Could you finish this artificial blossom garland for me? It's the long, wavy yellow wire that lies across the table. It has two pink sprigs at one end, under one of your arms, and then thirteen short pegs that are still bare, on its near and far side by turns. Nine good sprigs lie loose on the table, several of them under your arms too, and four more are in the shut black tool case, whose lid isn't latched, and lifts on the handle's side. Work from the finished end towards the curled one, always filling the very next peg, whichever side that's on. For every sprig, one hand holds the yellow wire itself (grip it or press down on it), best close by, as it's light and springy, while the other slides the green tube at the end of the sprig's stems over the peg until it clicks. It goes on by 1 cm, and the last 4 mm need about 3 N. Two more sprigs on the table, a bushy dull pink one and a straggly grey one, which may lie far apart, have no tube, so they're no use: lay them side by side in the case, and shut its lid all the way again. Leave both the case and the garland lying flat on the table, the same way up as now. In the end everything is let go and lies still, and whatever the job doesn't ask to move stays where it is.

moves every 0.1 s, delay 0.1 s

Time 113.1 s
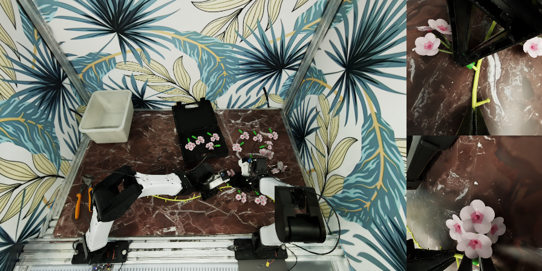C553 R533718345441573534576564494009 L524719338559577522533502406004

R489520448475498506500 L493520512502494503496
R489520448475498506500 L493519512502494503496
R489520448475498505500 L493519512502494503496
R489520448475498505500 L493519512502494503496
R489521448475498505500 L493519512502494503496
R490518453478498505500 L493520510501495503496
R491516458482498504500 L493522508501495504496
R493513467487499503500 L492523505500496504496
R494509476493499502500 L491525502499497505496
R496506486499500500500 L490527499498498506496
R498502496505500499500 L490529496497499506496
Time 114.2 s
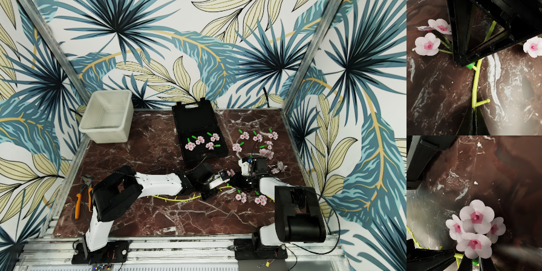C553 R533718345441572536576565495009 L524719338559577522533502406004

R499499501507500498500 L489531493496499507496
R500497508510500497500 L489532490495500507496
R500497507508500497512 L489531491495500507496
R500497507507500498512 L489531492496500507496
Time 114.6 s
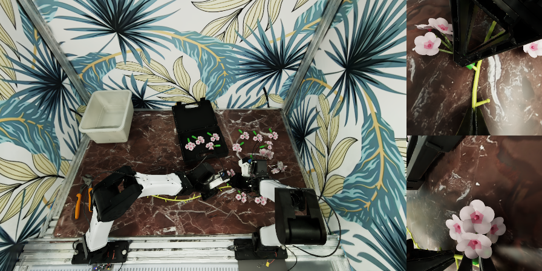C553 R533718346441571539576565498012 L524719338559577522534501406004

R500497506506500498508 L488531493496500507496
R501499502504501498500 L488531493496500507496
R501501500502501498500 L488531493496500507496
R501501499 L488531493496500507496
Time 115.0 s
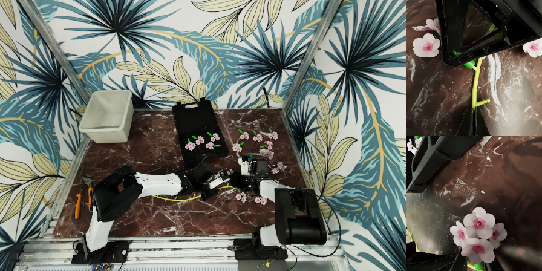C553 R533717348441569541576564501020 L524719338559577522534501406004

R508493493 L488531493496500507496
R515485488 L488531493496500507496
R516483487 L496521496498500504496
R513488486 L503511499499500501496
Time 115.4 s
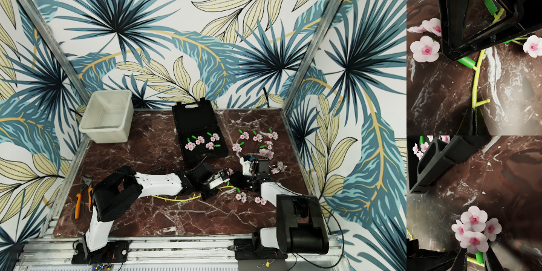C553 R535714347443569545578563502020 L524719338559577522534501406004

R508494486495497500500 L510501502501501498496
R507493488496497500500 L517491506502501495496
R511485490497497499500 L525492510502503495496
R514480489498496499500 L534494514502505495496
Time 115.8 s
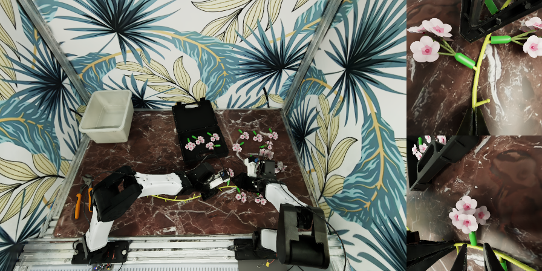C553 R540711344445571544579561500020 L524719338558578522533501406004

R521480491497496497500 L532495513503505494496
R524484491496494496500 L524495509503504494496
R526488490494493494500 L515494504503503495496
R526491489493492494500 L514494504502503495496
